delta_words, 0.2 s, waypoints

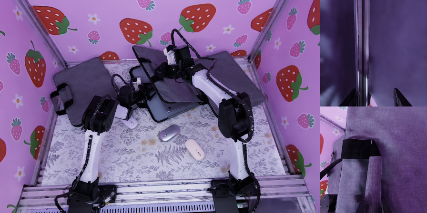R -21 727 607, -70 56 44, 71 62 33, 20. L -38 855 601, 83 5 55, 2 -100 6, 46. Camera 910, -1 87 49, 100 2 0

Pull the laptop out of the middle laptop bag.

R right 1 up 2 away 1 tipaway 1 ccw 1 close 20 L right 7 up 30 away 1 tipaway 4 cw 1 tipright 2 close 1
